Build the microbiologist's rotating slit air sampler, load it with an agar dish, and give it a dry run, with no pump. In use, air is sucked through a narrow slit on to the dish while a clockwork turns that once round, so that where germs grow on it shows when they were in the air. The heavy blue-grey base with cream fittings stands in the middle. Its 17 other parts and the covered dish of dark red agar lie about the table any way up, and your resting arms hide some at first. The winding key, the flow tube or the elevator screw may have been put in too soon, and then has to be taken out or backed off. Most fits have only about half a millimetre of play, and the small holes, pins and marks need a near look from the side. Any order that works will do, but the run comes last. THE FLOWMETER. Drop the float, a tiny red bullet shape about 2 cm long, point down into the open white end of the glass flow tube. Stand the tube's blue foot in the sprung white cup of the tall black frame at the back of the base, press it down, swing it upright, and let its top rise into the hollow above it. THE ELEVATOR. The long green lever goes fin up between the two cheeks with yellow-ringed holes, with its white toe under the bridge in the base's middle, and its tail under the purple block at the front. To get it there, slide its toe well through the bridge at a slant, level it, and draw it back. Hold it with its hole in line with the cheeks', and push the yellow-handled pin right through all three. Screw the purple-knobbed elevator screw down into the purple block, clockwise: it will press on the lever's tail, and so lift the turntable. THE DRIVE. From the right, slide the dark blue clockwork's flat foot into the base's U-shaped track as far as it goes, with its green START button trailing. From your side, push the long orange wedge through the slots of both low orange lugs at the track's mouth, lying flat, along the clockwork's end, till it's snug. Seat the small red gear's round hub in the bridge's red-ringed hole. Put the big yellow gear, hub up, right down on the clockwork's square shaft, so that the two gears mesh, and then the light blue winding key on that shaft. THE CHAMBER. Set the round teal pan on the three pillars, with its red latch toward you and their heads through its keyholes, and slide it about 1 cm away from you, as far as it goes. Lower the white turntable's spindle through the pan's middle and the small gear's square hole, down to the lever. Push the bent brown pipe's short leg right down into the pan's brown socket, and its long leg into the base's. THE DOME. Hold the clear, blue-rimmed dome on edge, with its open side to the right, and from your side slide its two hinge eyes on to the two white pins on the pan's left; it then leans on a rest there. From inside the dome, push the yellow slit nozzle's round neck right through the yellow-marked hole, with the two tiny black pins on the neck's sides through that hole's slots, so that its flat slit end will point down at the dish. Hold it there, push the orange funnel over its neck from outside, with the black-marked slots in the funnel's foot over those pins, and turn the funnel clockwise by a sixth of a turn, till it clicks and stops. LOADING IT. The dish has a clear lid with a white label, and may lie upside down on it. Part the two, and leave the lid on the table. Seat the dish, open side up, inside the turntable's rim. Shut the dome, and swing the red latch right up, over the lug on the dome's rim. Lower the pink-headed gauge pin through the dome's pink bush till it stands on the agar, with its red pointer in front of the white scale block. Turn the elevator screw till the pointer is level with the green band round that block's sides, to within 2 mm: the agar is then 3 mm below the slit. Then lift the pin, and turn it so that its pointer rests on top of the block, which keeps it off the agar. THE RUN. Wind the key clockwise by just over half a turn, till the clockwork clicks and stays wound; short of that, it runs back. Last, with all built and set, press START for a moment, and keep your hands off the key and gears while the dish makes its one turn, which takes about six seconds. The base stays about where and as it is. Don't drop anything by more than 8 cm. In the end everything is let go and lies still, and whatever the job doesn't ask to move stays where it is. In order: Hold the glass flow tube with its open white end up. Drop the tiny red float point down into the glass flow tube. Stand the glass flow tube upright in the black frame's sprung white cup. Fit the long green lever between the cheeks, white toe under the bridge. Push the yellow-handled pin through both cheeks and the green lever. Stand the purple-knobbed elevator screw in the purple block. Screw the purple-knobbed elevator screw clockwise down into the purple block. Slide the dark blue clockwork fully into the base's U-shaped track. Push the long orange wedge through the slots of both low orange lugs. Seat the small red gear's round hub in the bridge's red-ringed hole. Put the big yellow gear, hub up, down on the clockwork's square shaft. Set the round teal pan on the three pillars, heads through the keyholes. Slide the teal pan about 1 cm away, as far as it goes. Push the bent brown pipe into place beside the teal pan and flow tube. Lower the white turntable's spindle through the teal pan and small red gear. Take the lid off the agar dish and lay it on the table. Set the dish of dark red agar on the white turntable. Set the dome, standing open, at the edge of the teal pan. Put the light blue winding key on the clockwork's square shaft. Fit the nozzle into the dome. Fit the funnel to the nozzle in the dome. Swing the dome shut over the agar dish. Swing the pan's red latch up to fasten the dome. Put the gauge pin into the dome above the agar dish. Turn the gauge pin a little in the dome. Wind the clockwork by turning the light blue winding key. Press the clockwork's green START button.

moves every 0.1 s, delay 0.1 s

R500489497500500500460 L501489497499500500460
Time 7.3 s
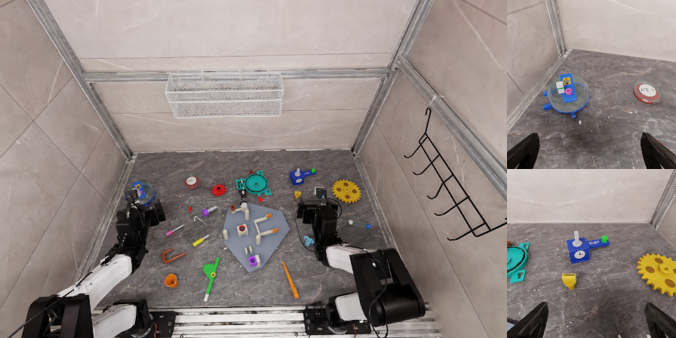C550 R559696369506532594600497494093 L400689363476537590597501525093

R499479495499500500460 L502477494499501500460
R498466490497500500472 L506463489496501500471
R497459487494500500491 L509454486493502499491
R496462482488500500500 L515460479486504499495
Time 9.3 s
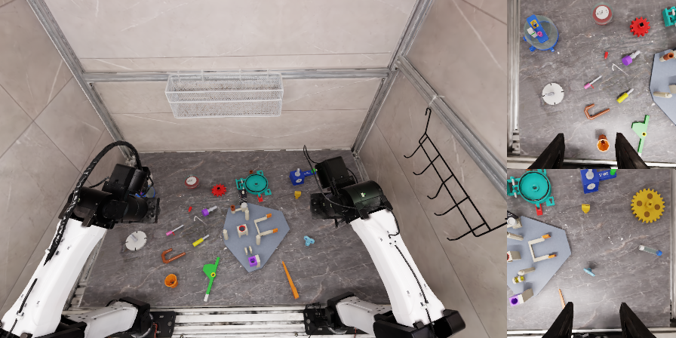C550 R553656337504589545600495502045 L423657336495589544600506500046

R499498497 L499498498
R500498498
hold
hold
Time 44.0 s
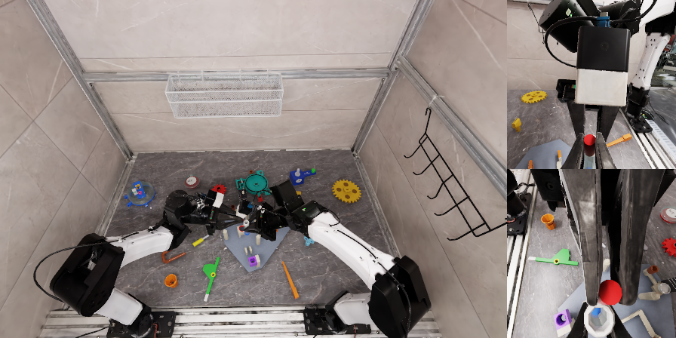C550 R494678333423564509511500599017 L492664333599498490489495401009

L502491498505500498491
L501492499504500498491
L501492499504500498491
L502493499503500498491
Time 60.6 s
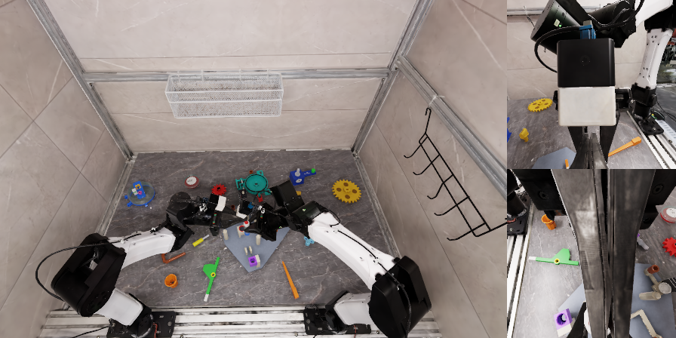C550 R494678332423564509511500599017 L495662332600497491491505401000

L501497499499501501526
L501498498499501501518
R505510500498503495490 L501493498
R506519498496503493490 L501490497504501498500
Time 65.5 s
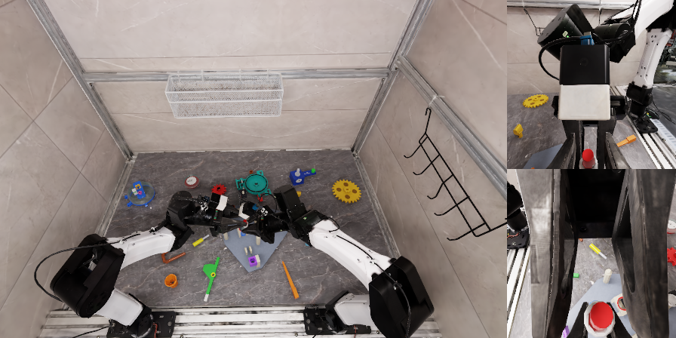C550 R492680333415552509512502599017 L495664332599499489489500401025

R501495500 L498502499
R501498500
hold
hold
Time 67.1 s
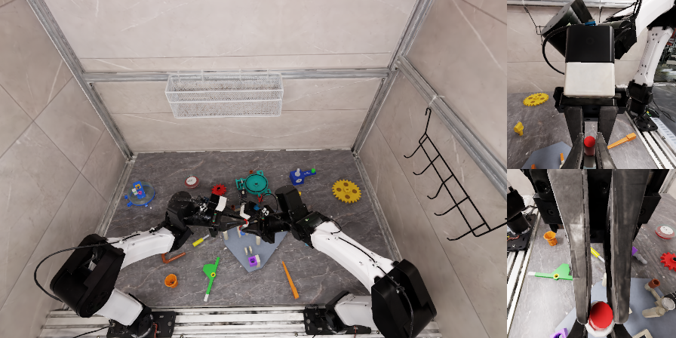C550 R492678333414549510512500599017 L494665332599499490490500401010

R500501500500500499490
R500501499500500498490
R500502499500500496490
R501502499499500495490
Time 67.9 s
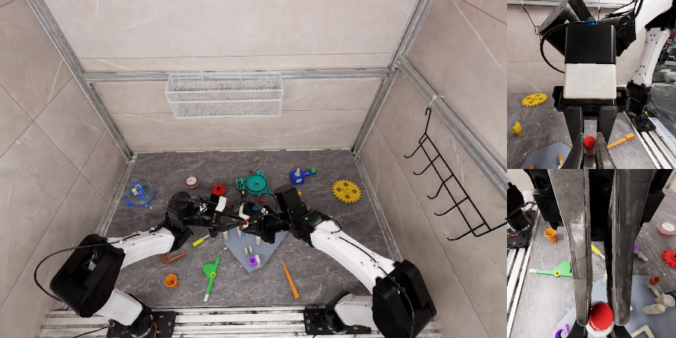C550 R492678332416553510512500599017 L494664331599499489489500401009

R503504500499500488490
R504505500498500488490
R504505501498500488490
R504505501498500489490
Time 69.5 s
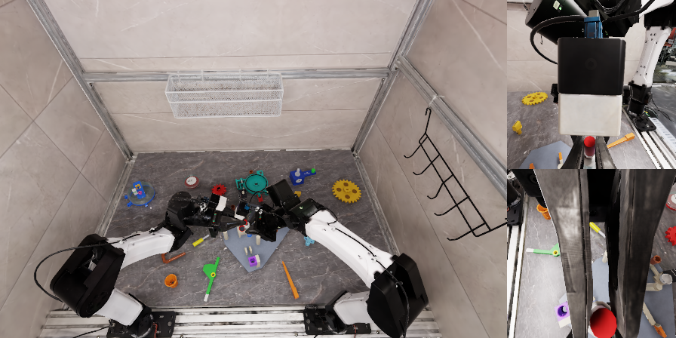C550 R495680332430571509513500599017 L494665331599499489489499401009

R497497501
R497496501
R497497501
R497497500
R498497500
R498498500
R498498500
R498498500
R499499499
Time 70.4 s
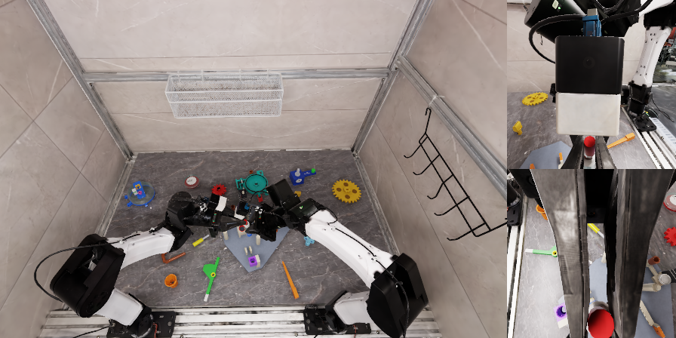C550 R495680332430570509512499599017 L494665331599499489489499401009

R499499499
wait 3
L500500501
L501501502
L501502501
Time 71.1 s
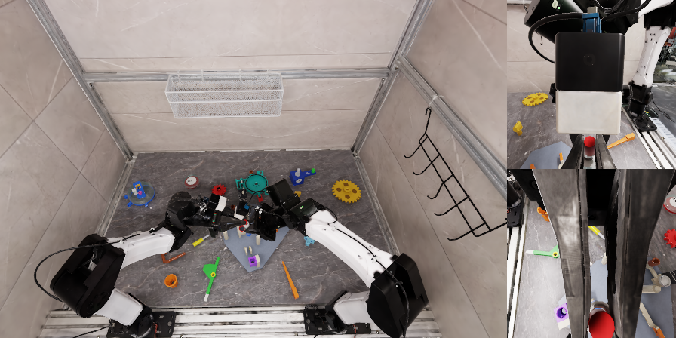C550 R494680332429570509512499599017 L494665332599499489489499401009

L501502500
L502501500
L502502499
L502504499
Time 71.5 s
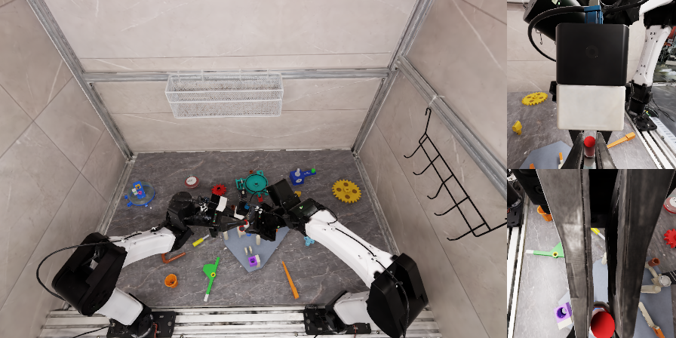C550 R494680332429570509512500599017 L494665332599499489489499401009

L502505499
L502506499
L502507499
L502506499
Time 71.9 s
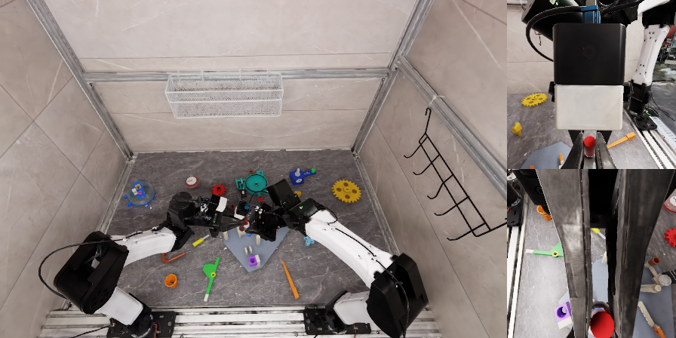C550 R494680332429570509512500599017 L494666332599499488488500401009

L500500500500500500500
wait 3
L499500501
L498500501
L498501501
L498501501
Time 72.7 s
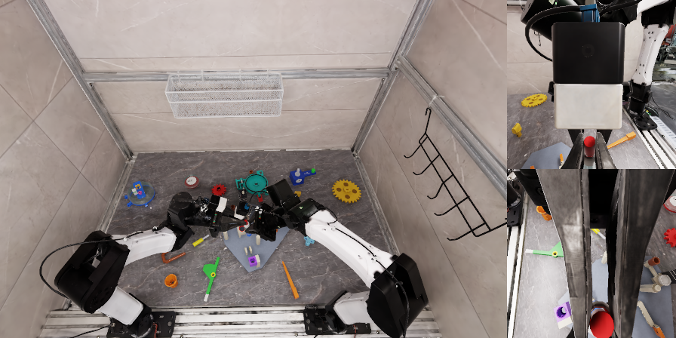C550 R494680332429570509512499599017 L494666332599499488488501401009

L498502500
L498503500
L499503501
L499504502
L499505501
L499506500
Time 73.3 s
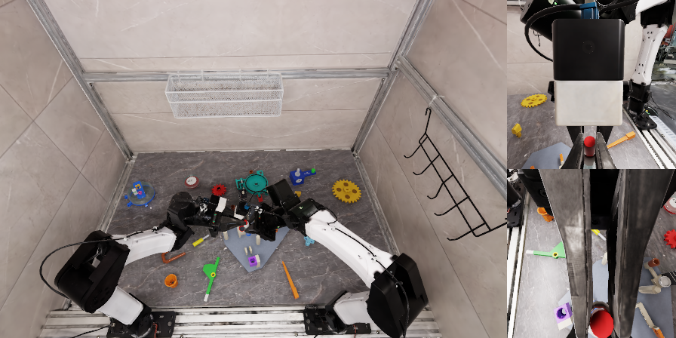C550 R494679332429570509512499599017 L494666332599498487487501401009

L500506501
L500506501
L500506501
L500506501
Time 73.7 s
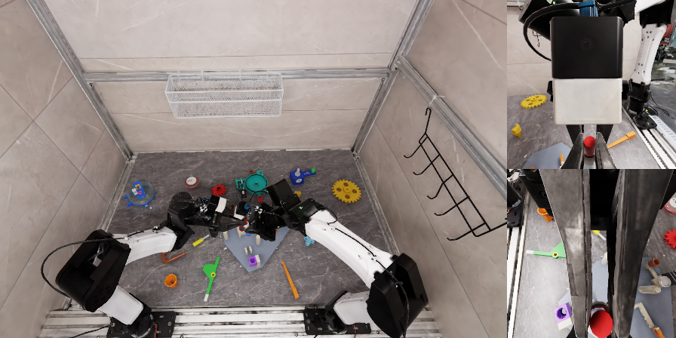C550 R494679332429570509512499599017 L494666331599498487487502401009

L500506501
L500506501
L500504501
L500503501
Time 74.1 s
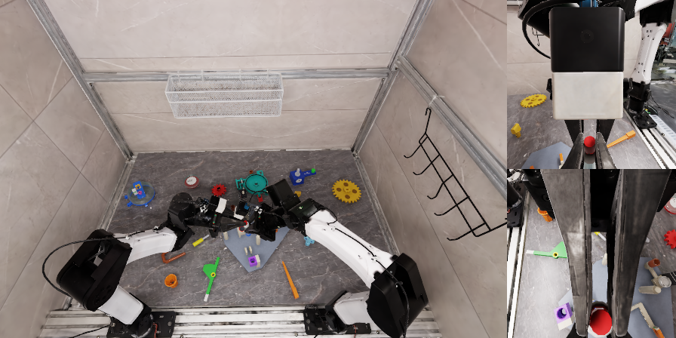C550 R494679332429570509512499599017 L494667331599498487487502401009

L500503501
L500502501
L500502501
L500502501
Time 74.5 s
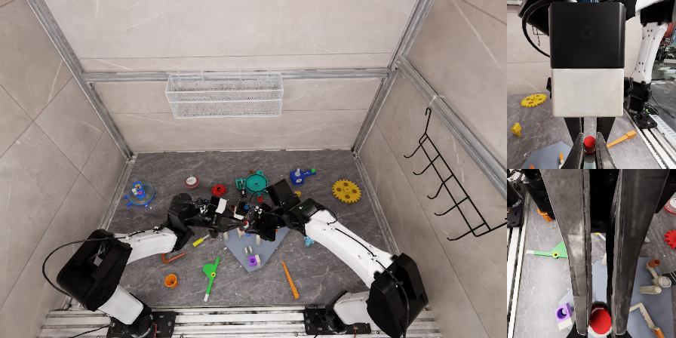C550 R494679332429570509512499599017 L494667331599498487487502401009

L500502501
L500502501
L500502501
L500502501
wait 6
L499500501500500500517
L498499502500499500517
L499498501500500500512
R499499502 L499495498
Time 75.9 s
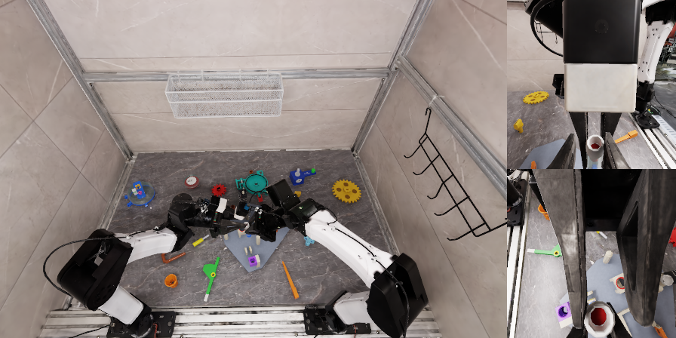C550 R494680332430571508512500599017 L494668332599499490490500401025

R499498502 L499494498
R499498502 L499494497
R498498502 L499494498
R498498502 L499494498
R498498502 L499494498
R499498502 L499494498
R499498502 L499494497
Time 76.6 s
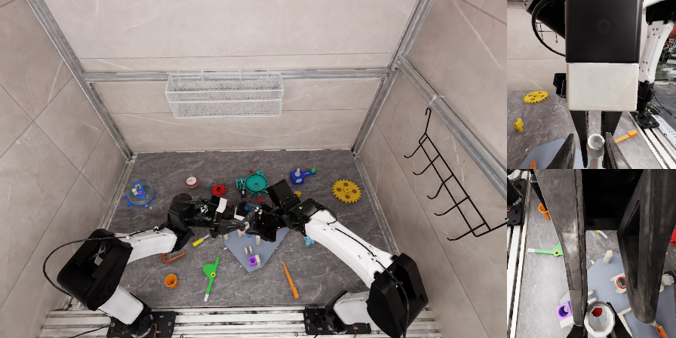C550 R495680332430571508512500599017 L494668333599499490490499401026

R499499501 L500494497
L501493497
L501493498503501499500
L501494498
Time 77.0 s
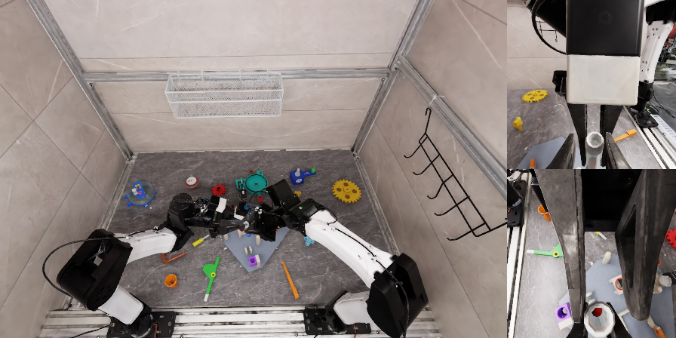C550 R494679332429570509512500599017 L493668333599500489489499401026

L501495499
L501496499
L501498499
R501502499 L501498499
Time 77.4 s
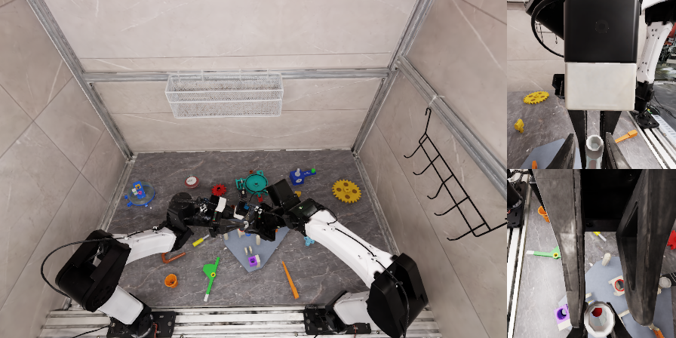C550 R494679332429569509511499599017 L493667333599499489489500401026

L501499498
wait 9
L494500501
L488499501
L481500500
L474501502
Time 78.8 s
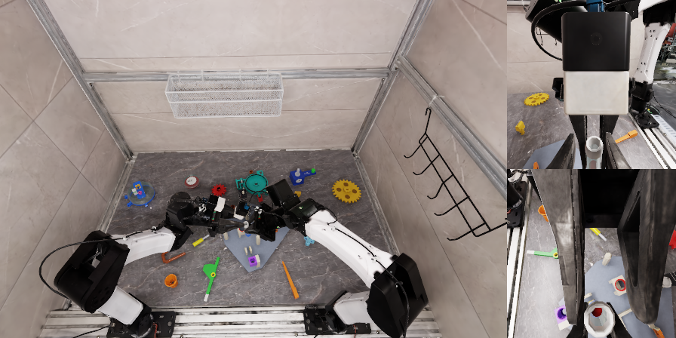C550 R494679332429570509511500599017 L492666333599499489489502401026

L457526507494489508500
L442548511490478515500
R493490524505515507490 L429560509487470520500
R486479549511530513490 L426564506486467523500
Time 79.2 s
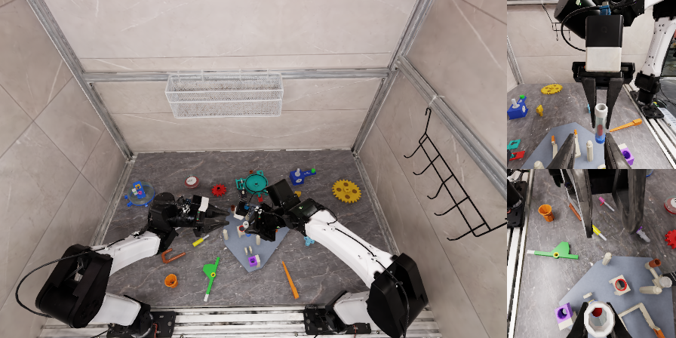C550 R494679332429570509513500599017 L478669336600504504503502400026

R487484556513539516490 L426563504486468524514
R489489554514541518490 L426562502485469525514
R494497547513539517490 L430556504485473523508
R496497544512537516490 L434549504485476521500
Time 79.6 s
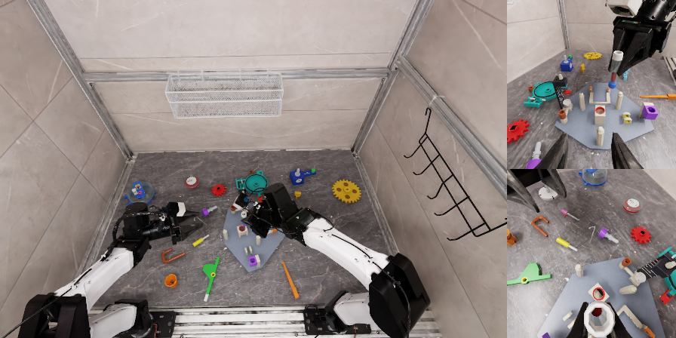C550 R492682343431563536543495590017 L453680341589524539540503408039

R497493543513534516490 L448538505486482515500
R497493542512532515490 L460523507490486510500
R499499537510528513490 L478513504493493505500
R499502532509525511490 L489512501493497502500
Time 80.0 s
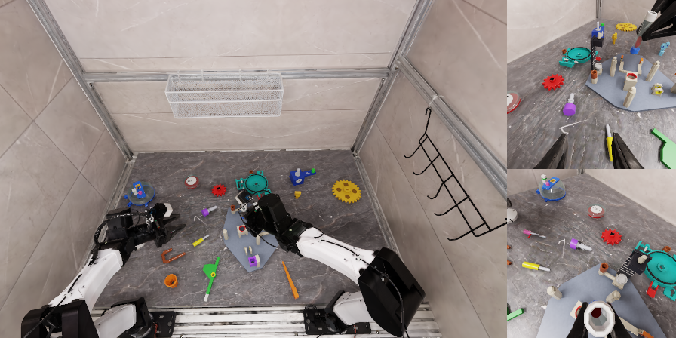C550 R491685352440553560568494573017 L437688344574539554558504418039

R499502527508522510490 L496511498493499501500
R499502524508520509490 L497510498494499500500
R499501520506516507490 L497509498495499500500
R499502516505513506490 L497508498495499499500
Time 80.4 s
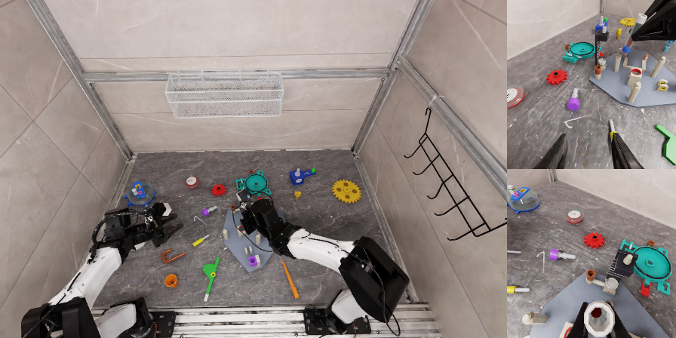C550 R491689358450548572581495559017 L435689344573542554559504419039

R499500513505510505490 L498507499496499499500
R498497511505508505490 L499504499497499499500
R499496510505507505490
R499497510505507504490
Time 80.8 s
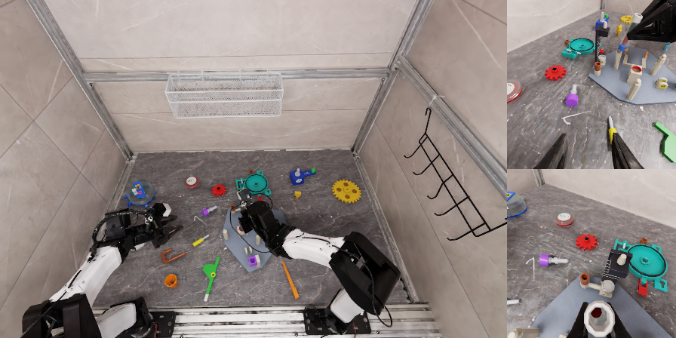C550 R491691360455546577585496552017 L435691344573543554559501419039

R498498509505507504490
R498499508504506503490
R498498508504506504490
R499496509504506504490
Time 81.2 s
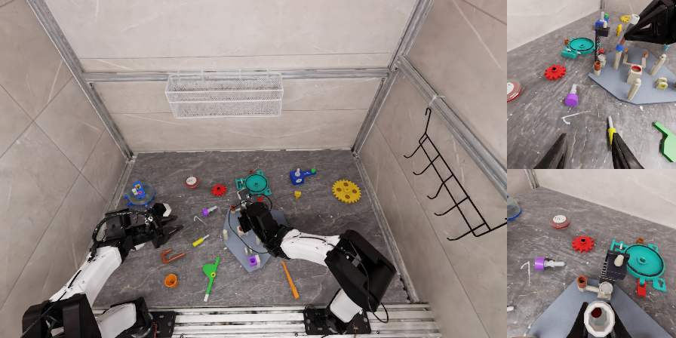C550 R491692362458545579587496549017 L435691344573543553559500419039

R498496509504506504490
R498496509504506504490
R497496509504505504490
R497494509505505504490
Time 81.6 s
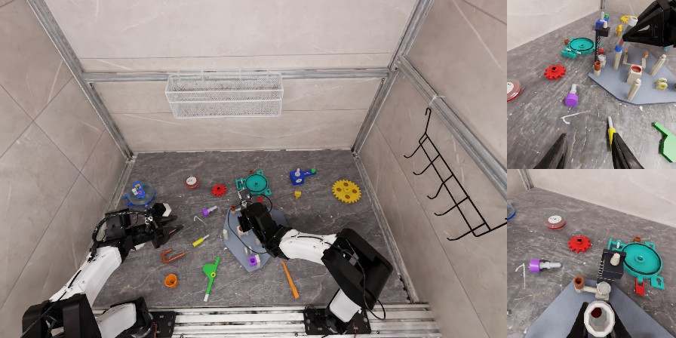C550 R491693363460544580589496546017 L435691344573543553559500420039

R497494509505505504490
R497494509505506504490
R497494509505506504490
R497494509505506504490
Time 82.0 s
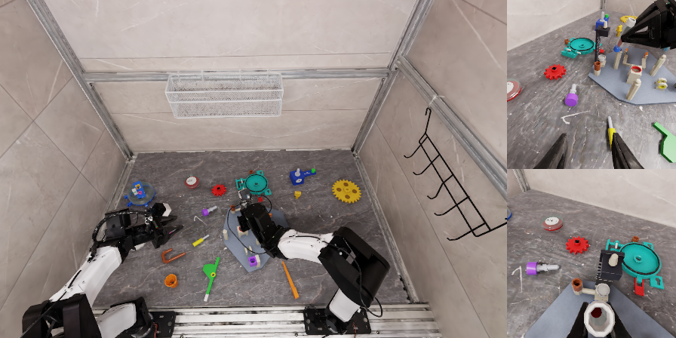C550 R491694363462543582590497543017 L435691344573543553559500420039

R498494510505506504490
R498494510504506504490
R498494510504506504490
R498494510505506504490
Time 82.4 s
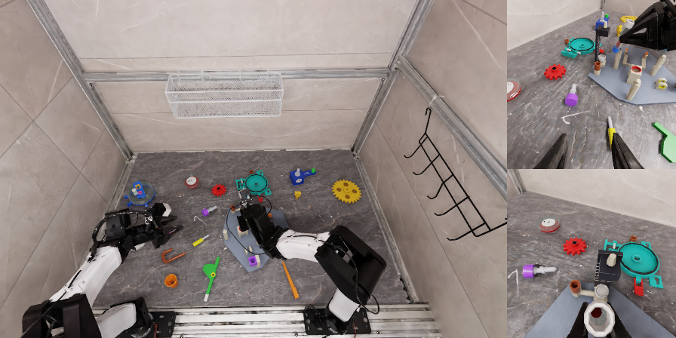C550 R492695364464542583591497541017 L435691344573543553559500420039

R498493511505507504490
R498493512505507505490
R497492512505507505490
R497493512506507505490
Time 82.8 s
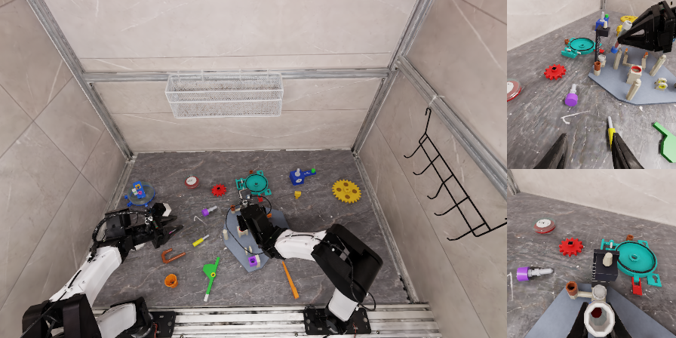C550 R492696365467542585593497537017 L435691344573543553559500420039

R497492512506507505490
R497492512506507505490
R496491511506506506490
R495491510506506505490
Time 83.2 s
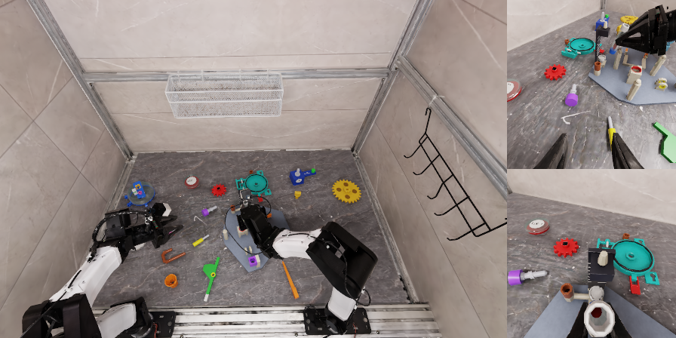C550 R493697367471541586594497533017 L435691344573543554560500420039

R496491510505505505490
R497491510505505505490
R498491510505505505490
R498492510505505504490
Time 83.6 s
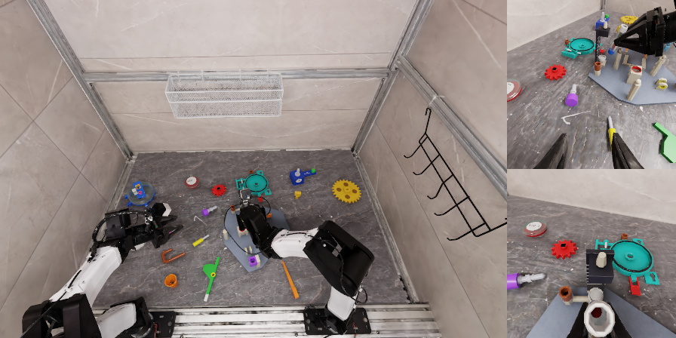C550 R493698367472540587595498531017 L435691344573543554560500420039

R498492510505504504490
R498491510505504504490
R498491509505504504490
R498492509505504504490
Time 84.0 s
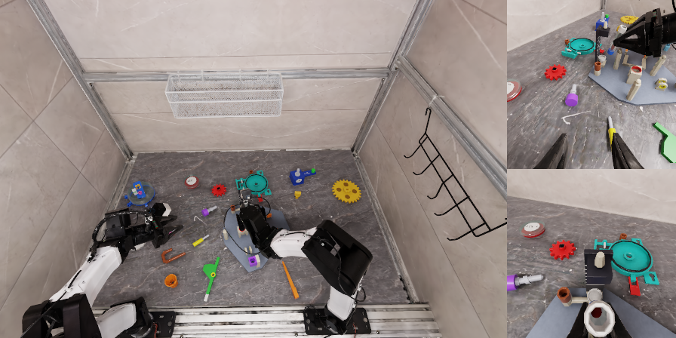C550 R493698368473540588595498530017 L435691344573543554560500420039

R498492509505504504490
R498492510505504504490
R498492510505504504490
R498492509505504504490
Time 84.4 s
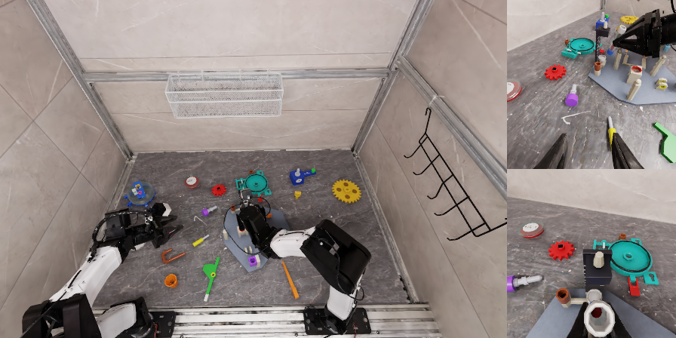C550 R493699368474539588596498529017 L435691344573543554560500420039

R498492509505504504490
R498492509505504505490
R498493510504504504490
R498494510504503504490
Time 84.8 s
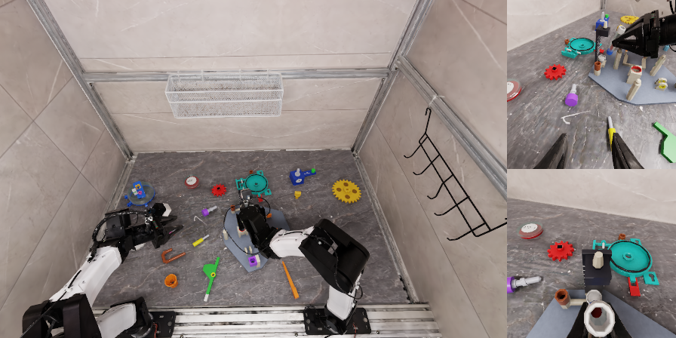C550 R493699369474539589596498528017 L435691344573543554560500420039

R498494510504503504490
R498494509504503504490
R497493508504503504490
R497493508504503504490
